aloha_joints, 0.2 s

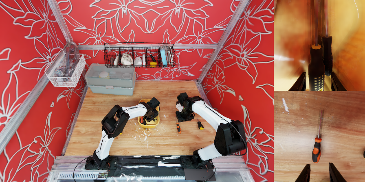R joints 16 87 64 -65 0 7, 252 -244 96, 4 -1 -100, 13 -99 2, 30. L joints -47 119 83 -29 3 -80, 319 -53 29, 23 -33 -92, 48 -78 40, 42. Camera -142 77 892, 65 0 -76, -1 -100 0
[-0.816, 2.072, 1.444, -0.514, 0.058, -1.396, 0.45, 0.285, 1.511, 1.108, -1.139, 0.008, 0.122, 0.32]

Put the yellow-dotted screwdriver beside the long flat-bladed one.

[-0.814, 2.079, 1.444, -0.508, 0.056, -1.397, 0.45, 0.287, 1.503, 1.156, -1.199, 0.015, 0.072, 0.33]
